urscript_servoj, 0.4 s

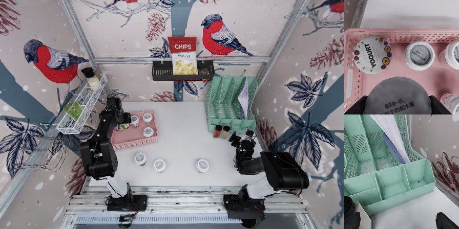R joints -1 88 11 65 23 9, 348 -372 118, 90 -39 -21, -41 -91 -9, 85. L joints 11 99 81 -39 1 0, 437 386 169, 53 10 -84, 19 -98 0, 67. Camera -123 64 878, 65 1 -76, 0 -100 -1
servoj([-0.0226, 1.5431, 0.1978, 1.1356, 0.3972, 0.1597]) # right
rq_move(0) # right
servoj([0.1945, 1.7266, 1.4209, -0.6825, 0.0120, 0.0025]) # left
rq_move(53) # left

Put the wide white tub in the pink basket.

servoj([0.1992, 1.8072, 1.2003, -0.3813, 0.0174, 0.0087]) # left
rq_move(64) # left
